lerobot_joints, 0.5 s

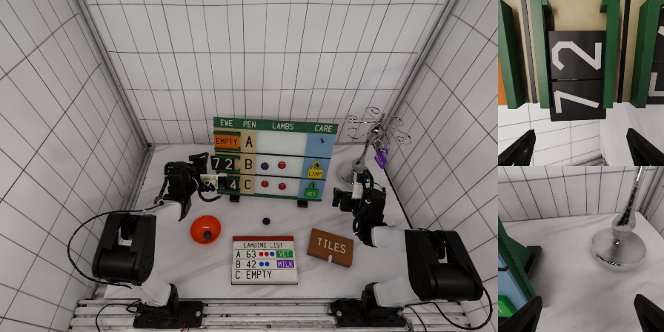R joints -1 83 23 37 1 2, 385 -317 111, 91 -4 -41, -6 -100 -4, 94. L joints -6 91 44 30 12 89, 456 217 179, 90 -32 -30, -32 1 -95, 92. Camera -142 57 885, 65 0 -76, 0 -100 -1
{"right_j1.pos": -1.5, "right_j2.pos": 83.3, "right_j3.pos": 23.5, "right_j4.pos": 36.5, "right_j5.pos": 0.8, "right_j6.pos": 2.4, "right_grip.pos": 100, "left_j1.pos": -6.5, "left_j2.pos": 91.2, "left_j3.pos": 43.7, "left_j4.pos": 30.1, "left_j5.pos": 12.4, "left_j6.pos": 88.9, "left_grip.pos": 98}

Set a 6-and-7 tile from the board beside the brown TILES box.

{"right_j1.pos": -1.5, "right_j2.pos": 83.3, "right_j3.pos": 23.5, "right_j4.pos": 36.5, "right_j5.pos": 0.8, "right_j6.pos": 2.4, "right_grip.pos": 100, "left_j1.pos": -7.2, "left_j2.pos": 91.5, "left_j3.pos": 44.6, "left_j4.pos": 29.5, "left_j5.pos": 12.8, "left_j6.pos": 89.0, "left_grip.pos": 98}
